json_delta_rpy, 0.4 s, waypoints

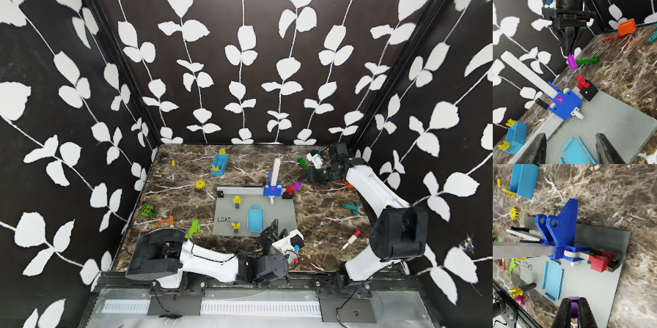R 363 -176 185, 28 61 -74, 15 -79 -60, 5. L 151 -65 190, 88 -42 -20, -45 -67 -59, 43. Camera -124 59 883, 63 0 -77, 1 -100 1

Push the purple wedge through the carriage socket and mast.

{"right": {"position": {"x": -98.6, "y": 35.1, "z": 36.2}, "rotation": {"roll": 11.3, "pitch": 26.2, "yaw": -2.2}, "grip": 0.00}, "left": {"position": {"x": -4.3, "y": 9.0, "z": 32.6}, "rotation": {"roll": 4.8, "pitch": -9.4, "yaw": -4.0}, "grip": 0.48}}
